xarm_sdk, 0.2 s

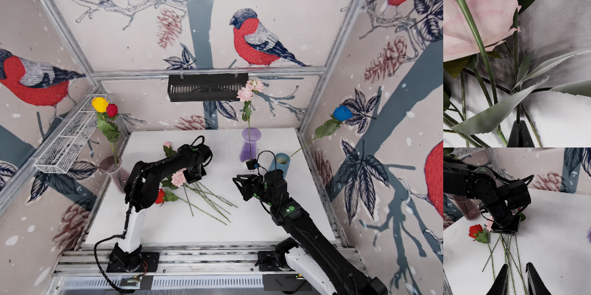R 251 -124 229, 65 68 -33, 63 -73 -26, 23. L 366 83 23, 8 12 -99, 46 -89 -7, 3. Camera -120 -74 871, 64 1 -77, -1 -100 -2
right.set_servo_cartesian([250.9, -124.0, 228.9, -141.3, -65.0, 5.0])
right.set_gripper_position(211)
left.set_servo_cartesian([366.4, 83.0, 23.4, -175.9, -7.2, 26.8])
left.set_gripper_position(25)

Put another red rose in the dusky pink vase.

right.set_servo_cartesian([250.9, -124.1, 228.9, -141.3, -64.9, 5.0])
right.set_gripper_position(219)
left.set_servo_cartesian([386.2, 101.8, 50.9, -174.2, -13.7, 26.5])
left.set_gripper_position(0)
